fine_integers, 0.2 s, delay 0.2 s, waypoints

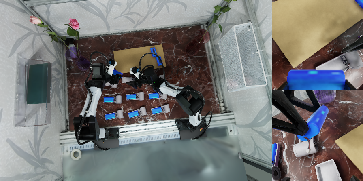R 361 88 83, 26 88 -40, 87 -39 -30, 74. L 392 175 122, 39 -51 -76, -55 -80 26, 68. Camera 108 72 1103, 16 -2 -99, -11 -99 0
36055,8758,8295,-18872,-9715,-9535,7423,39170,17477,12174,25236,-6584,7558,6772

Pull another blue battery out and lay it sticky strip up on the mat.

36711,4054,13167,-18220,-7295,-7964,7364,40653,13044,17306,22261,-7440,10234,5488
